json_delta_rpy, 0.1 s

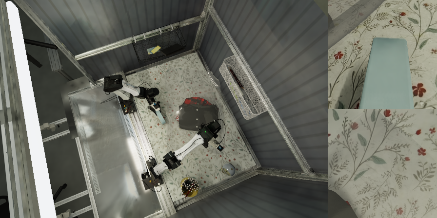R 439 -255 205, 30 -33 -89, -90 -39 -16, 67. L 192 101 68, 15 -89 -43, -99 -16 -1, 32. Camera 103 -252 1375, 11 27 -96, 93 -37 0

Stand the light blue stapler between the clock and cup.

{"right": {"grip": 0.70}, "left": {"position": {"x": -0.8, "y": -0.5, "z": 0.6}, "rotation": {"roll": -0.1, "pitch": 0.0, "yaw": -0.2}, "grip": 0.00}}
